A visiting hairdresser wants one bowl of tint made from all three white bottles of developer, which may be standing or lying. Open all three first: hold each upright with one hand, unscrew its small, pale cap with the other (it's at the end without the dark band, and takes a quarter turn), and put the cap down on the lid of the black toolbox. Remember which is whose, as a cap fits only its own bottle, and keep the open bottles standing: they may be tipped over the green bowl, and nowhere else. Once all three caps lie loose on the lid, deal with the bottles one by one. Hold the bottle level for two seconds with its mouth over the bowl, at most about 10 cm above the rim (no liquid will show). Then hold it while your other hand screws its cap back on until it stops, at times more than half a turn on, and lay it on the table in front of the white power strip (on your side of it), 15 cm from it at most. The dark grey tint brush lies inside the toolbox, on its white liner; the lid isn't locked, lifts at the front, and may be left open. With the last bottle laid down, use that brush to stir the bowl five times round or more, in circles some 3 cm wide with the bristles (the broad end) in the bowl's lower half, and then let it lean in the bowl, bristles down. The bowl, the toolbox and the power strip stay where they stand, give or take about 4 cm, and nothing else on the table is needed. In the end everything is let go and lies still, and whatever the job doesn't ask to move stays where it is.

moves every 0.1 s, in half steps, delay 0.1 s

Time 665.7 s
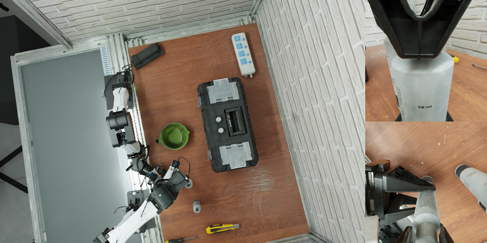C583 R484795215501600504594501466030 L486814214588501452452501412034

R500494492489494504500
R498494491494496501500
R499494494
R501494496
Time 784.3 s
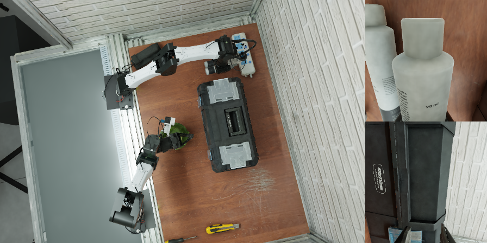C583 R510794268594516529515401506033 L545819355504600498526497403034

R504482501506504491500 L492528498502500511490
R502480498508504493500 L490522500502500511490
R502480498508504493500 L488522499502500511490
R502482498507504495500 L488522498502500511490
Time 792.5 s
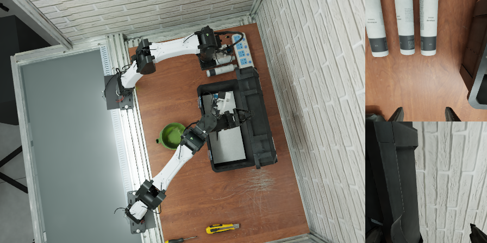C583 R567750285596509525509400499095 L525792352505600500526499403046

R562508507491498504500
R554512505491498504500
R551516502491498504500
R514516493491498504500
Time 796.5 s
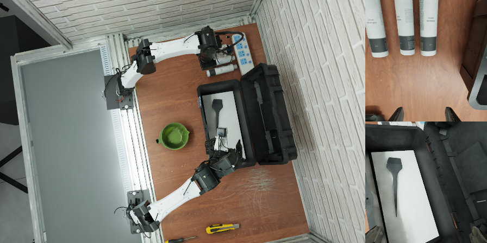C583 R546772263535568564593465486095 L525792352505600500526499403046

R500508502
R500506500
R500506500
R500506500
R502504502
R502502502
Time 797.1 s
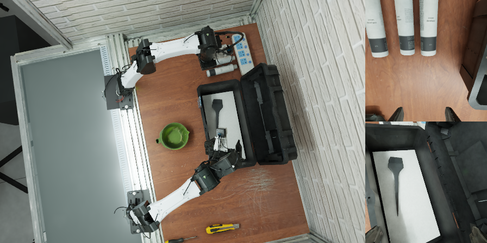C583 R545772262534569564593466486095 L525792352505600500526499403046

hold
R498520510498494510460
R492538519498488518460
R495564532498482528460
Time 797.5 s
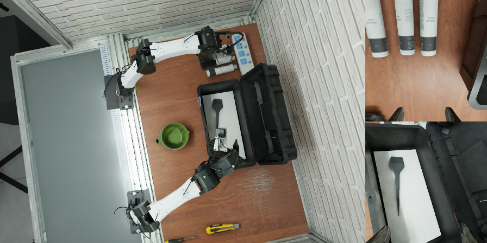C583 R545773263532570564594469488056 L525792352505600500526499403046

R498584540499478535473
R498582536497480532482
R495580536499478533495
R495576536501478533500
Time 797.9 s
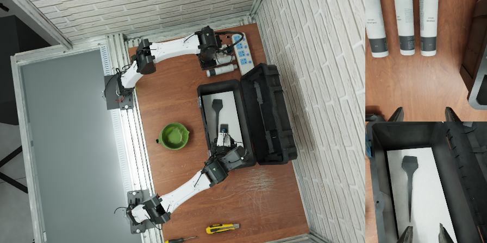C583 R545786269514575565599485495029 L525792352505600500526499403046

R497568534502478529500
R493580533501478533500
R487588532501478535500
R486576528502480531500
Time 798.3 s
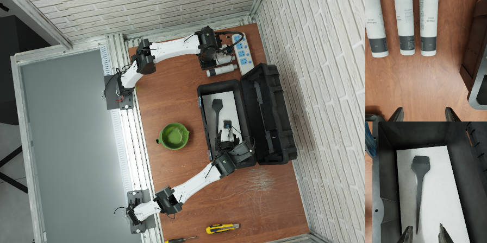C583 R546796275498575567600499504029 L525792352505600500526499403046

R483578525502484527500
R481570523501486523500
R485562523502488519500
R489556524503490515500
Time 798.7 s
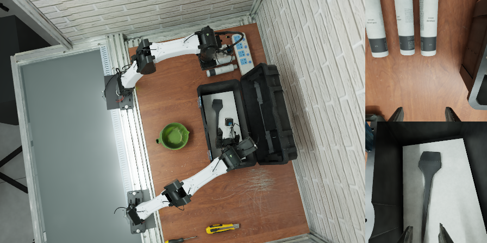C583 R546807278487574566599511508029 L525792352505600500526499403046

R488546516501492513500
R485540513500492508500
R487532516501492506500
R486532518501492504500
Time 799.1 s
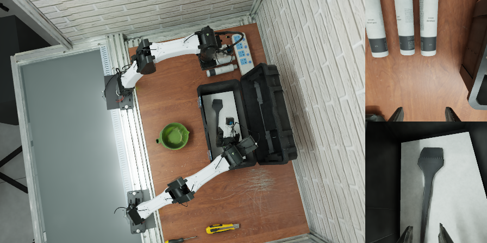C583 R546811279483573566599514509029 L525792352505600500526499403046

R486536519501492504500
R484538519501492504500
R484540519501494504500
R484546517501494504500
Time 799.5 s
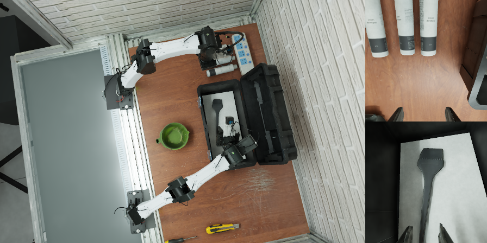C583 R546813280483573566599514510029 L525792352505600500526499403046

R485540515501494504500
R489522514502494502500
R491512514
R489512512
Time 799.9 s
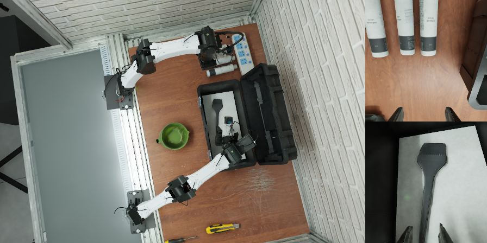C583 R545817280482573566598515510029 L525792352505600500526499403046

R489512512
R489512512
R490512510
R491512506
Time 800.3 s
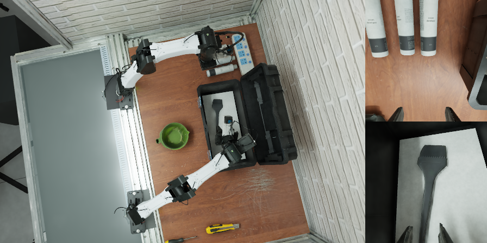C583 R545817282481572566598515511029 L525792352505600500526499403046

R494508501
hold
hold
hold
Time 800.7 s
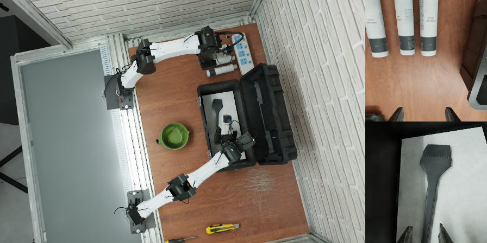C583 R544818282480572566598516513029 L525792352505600500526499403046

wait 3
R500506502
R499510506
R496514507
R494520507
R492524509
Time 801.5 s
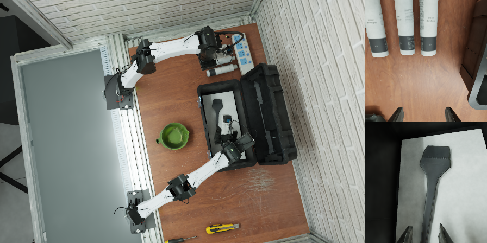C583 R544818283480572566598515513029 L525792352505600500526499403046

R492524509
R494520511
R494522509
R494520507
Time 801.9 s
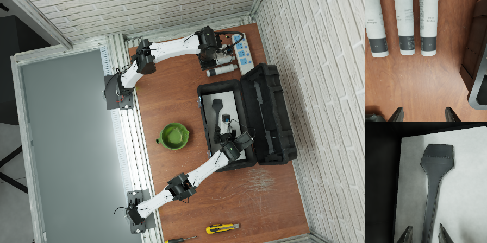C583 R543821284480572566598515514029 L525792352505600500526499403046

R495522505
R497518505
R497518505
R497518505
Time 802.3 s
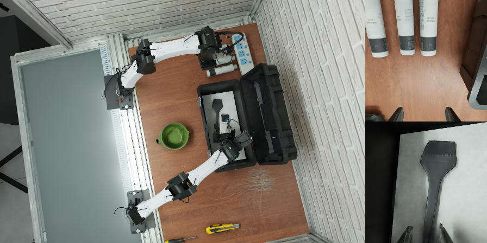C583 R542824284479572566598516514029 L525792352505600500526499403046

R497518505
R497520504
R495524503
R497522504
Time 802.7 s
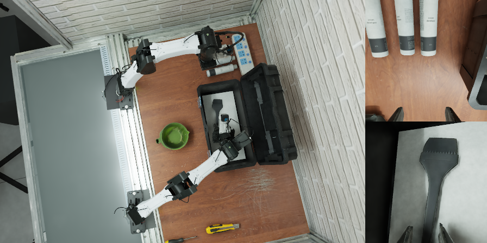C583 R542825285479572566598515514029 L525792352505600500526499403046

R497524504
R496526501
R496528501
R496530501
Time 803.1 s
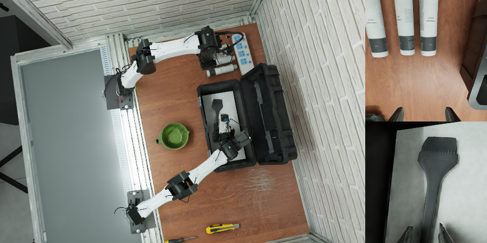C583 R542827285480572567598515514029 L525792352505600500526499403046

R496530501
R498530502
R496534501
R494532499497504504500
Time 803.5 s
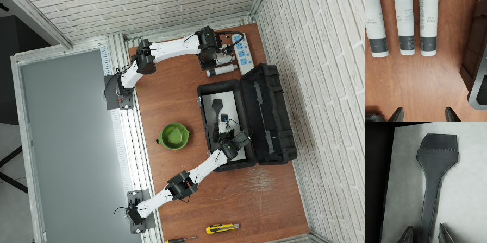C583 R543828286480571568598513514029 L525792352505600500526499403046

R493532496495504505500
R491532494493504505500
R500500500500500500500
R500500500
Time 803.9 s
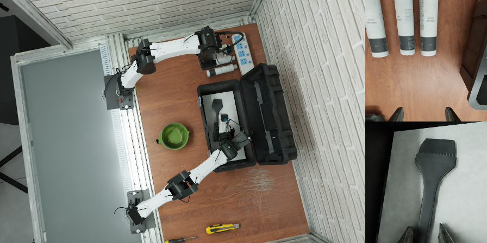C583 R543828287481569570598512515029 L525792352505600500526499403046

hold
hold
R500504500
R500506500
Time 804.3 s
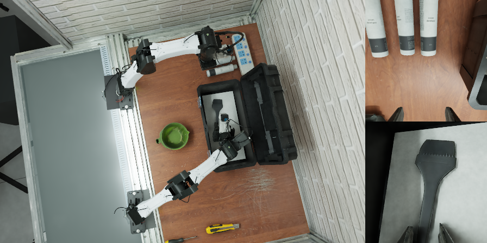C583 R543828287480569569598513515029 L525792352505600500526499403046

R500504500
hold
hold
hold
R500506500500500500472
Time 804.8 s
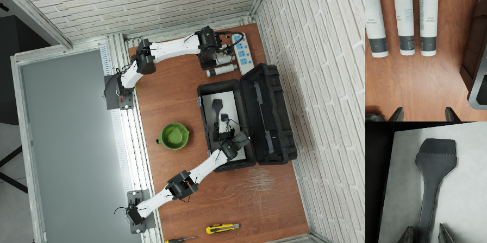C583 R543828287480569569598513515029 L525792352505600500526499403046

R500510500500500500472
R500510500500500500489
R500510500500500500490
R500510500500500500490
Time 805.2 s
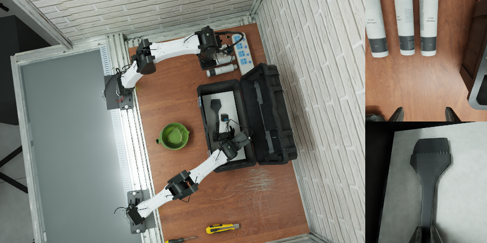C583 R543828287480569569598513515011 L525792352505600500526499403046

R500508500500500500490
R495488495498500502490
R489468492495500505490
R488434487493500505490
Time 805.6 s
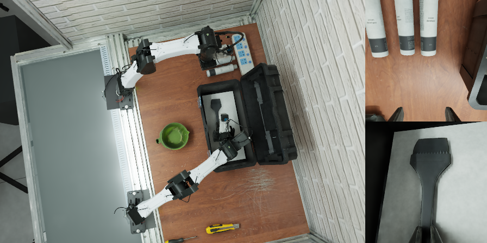C583 R543828287480569569598513515011 L525792352505600500526499403046

R491398484492500500490
R498374469491496484490
R496372450485492472490
R483374425477490464490
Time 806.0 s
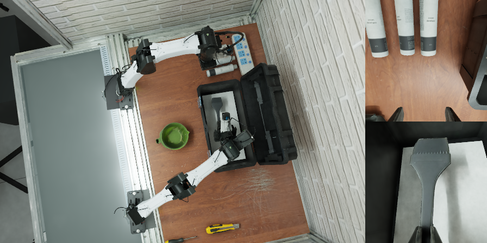C583 R543816285480572567598511517011 L525792352505600500526499403046

R480350412475488456490
R486366432484490460490
R474376431480488461490
R460404428473486464490
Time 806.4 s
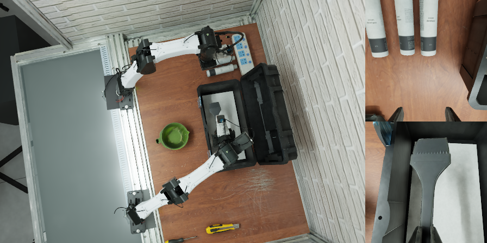C583 R540798277491579560597495522011 L525792352505600500526499403046

R444426427463484464490
R430426434461480463490
R425426448459476461490
R424434451459476461490
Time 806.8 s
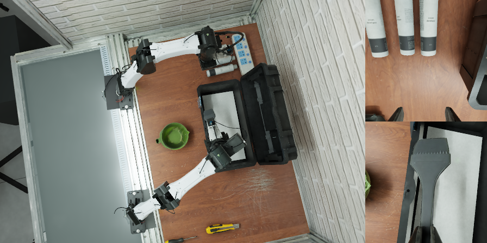C583 R531791269497590544593487533011 L525792352505600500526499403046

R429450450457478462490
R431460447456478464490
R437460450457480462490
R439460450457480462490
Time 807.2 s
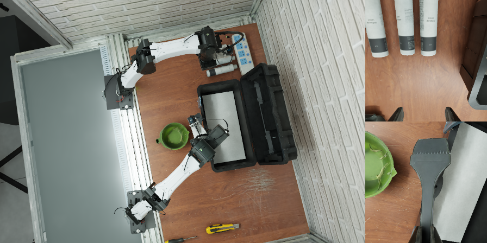C583 R519788267505596526585482549011 L525792352505600500526499403046

R439460450457480462490
R439460450459478463490
R439464448459480463490
R441466449459480463490
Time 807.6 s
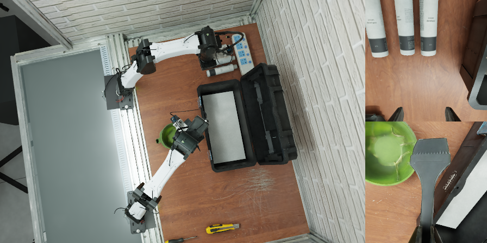C583 R507788264517598508575482564011 L525792352505600500526499403046

R452474455462482466490
R462484459468484469490
R481504463476492477490
R495512466485496483490
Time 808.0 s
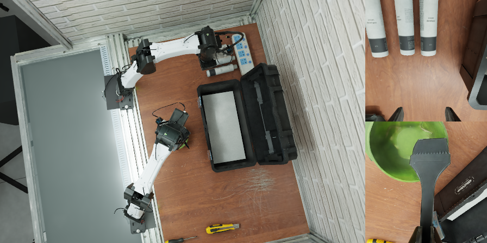C583 R498791262526596493564488576011 L525792352505600500526499403046

R507510475495500485490
R510496484501500486490
R509488488505500487490
R508482489505500487490
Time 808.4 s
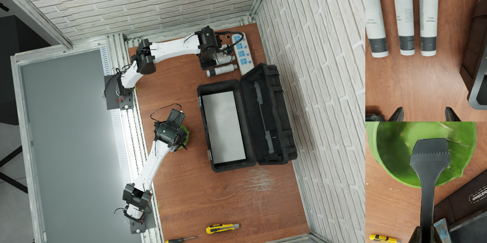C583 R497798260526596489564492577011 L525792352505600500526499403046

R507482487505502487490
R507482487502502488490
R505482485502500488490
R505480485502500488490
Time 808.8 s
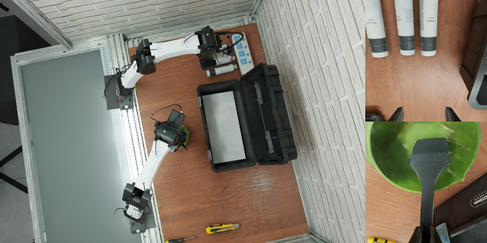C583 R497801260527596489564491577011 L525792352505600500526499403046

R504482482502500488490
R505476485504500489490
R505468487504500489490
R507466487504500489490
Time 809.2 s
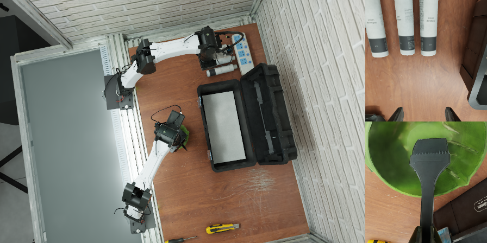C583 R497803260527596489563491577011 L525792352505600500526499403046

R505466487502502490490
R505466485502502490490
R505466485502502490490
R503468486502500492490
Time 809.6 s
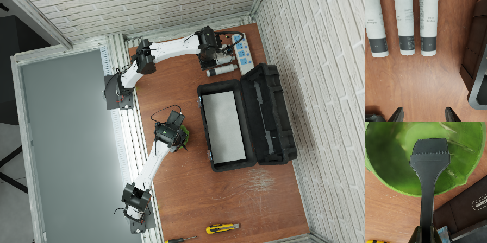C583 R498801260529595490563489577011 L525792352505600500526499403046

R501478488
R498494489
R499504494
R498506498
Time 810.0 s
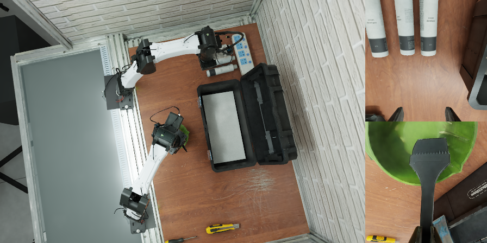C583 R498798258532594490563487577011 L525792352505600500526499403046

R500504500
R500504502
R500504502
R500504502
R500504502
R500504502
R500504502
R500504502
hold
hold
R500504502
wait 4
R501510506
R502518511
R483522515
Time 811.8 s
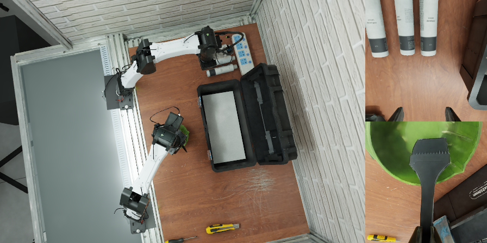C583 R498799258532594490563487577011 L525792352505600500526499403046

R463524519500502500490
R453516498
R457508479
R485500454
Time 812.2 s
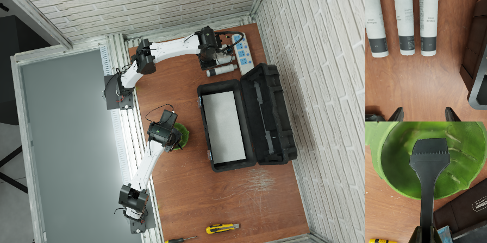C583 R492803260533594489562487577011 L525792352505600500526499403046

R502496441
R527494450
R545492462
R555492491
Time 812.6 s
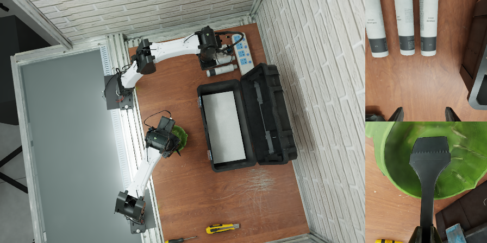C583 R493803253531594489564487575011 L525792352505600500526499403046

R554490513
R535490540500494498490
R516492552
R486492540
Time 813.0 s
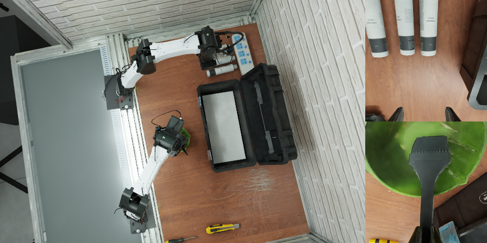C583 R499803257531594489564487575011 L525792352505600500526499403046

R463490531
R450492504
R450492483
R473492455
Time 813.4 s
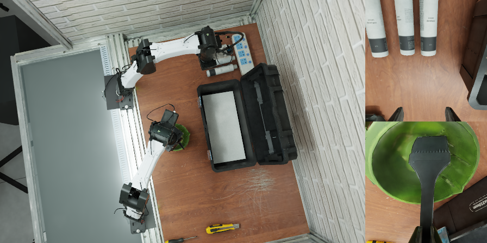C583 R493803261533594490562487577011 L525792352505600500526499403046

R484492437
R512488441
R535486452
R553486480
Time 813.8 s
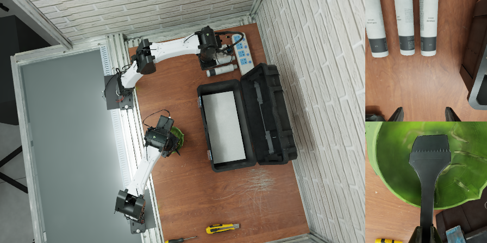C583 R491804253531594488563489576011 L525792352505600500526499403046

R561486503
R547484530
R532486552
R502490549
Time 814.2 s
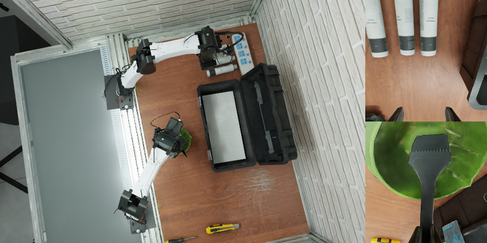C583 R499803256532594489564487575011 L525792352505600500526499403046

R478490538
R456488515
R447490499
R461492469
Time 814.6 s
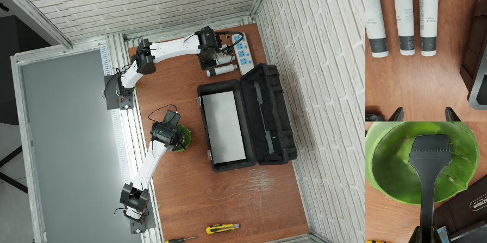C583 R494804262532594490562487577011 L525792352505600500526499403046

R473490445
R501484439
R522482445
R545484471
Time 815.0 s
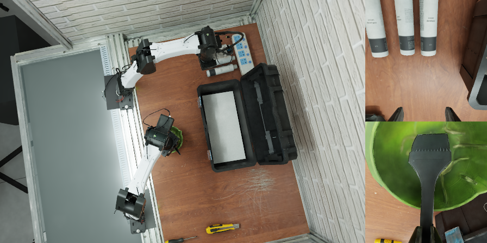C583 R490804254531594488563489577011 L525792352505600500526499403046

R560484488
R554484515
R545484540503496496490
R519486555
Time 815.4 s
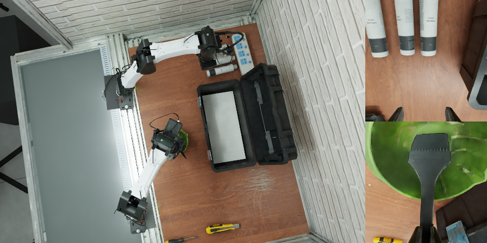C583 R498803254531594489565487575011 L525792352505600500526499403046

R496490550
R466490528
R450488512
R453490480
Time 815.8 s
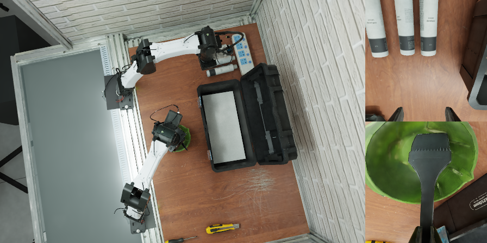C583 R495804262532594490562488577011 L525792352505600500526499403046

R464490458
R488486438
R509480438
R535480458
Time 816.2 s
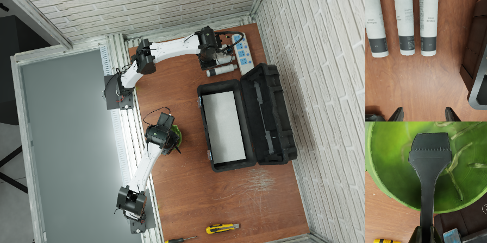C583 R490805255531594487563490577011 L525792352505600500526499403046

R555482473
R561482503505500497490
R556482526505496497490
R532484550505496497490
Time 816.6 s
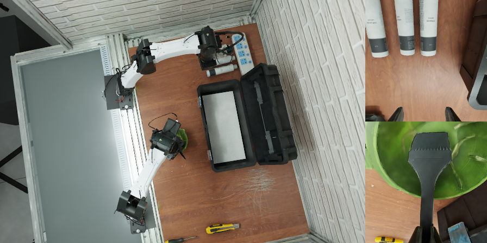C583 R497803253531594488565488575011 L525792352505600500526499403046

R511490555
R482492537
R460490524
R450488496
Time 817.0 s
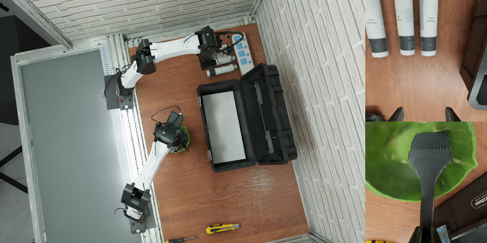C583 R496804261532594489563488577011 L525792352505600500526499403046

R454486476
R475486452
R492482439
R521478449
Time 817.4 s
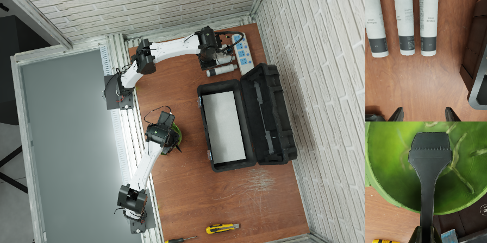C583 R490805256531594487563490577011 L525792352505600500526499403046

R543480460
R560484488
R562484509
R541484537504494499490
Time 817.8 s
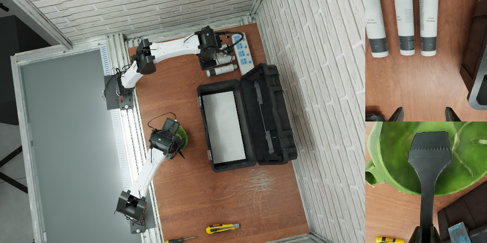C583 R496804252531594487565489575011 L525792352505600500526499403046

R525486556504494499490
R496490550
R470492537
R450490512
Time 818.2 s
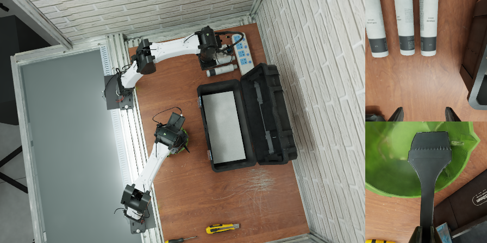C583 R498804260532594489563487576011 L525792352505600500526499403046

R446490493
R462490466
R477484444
R504482440
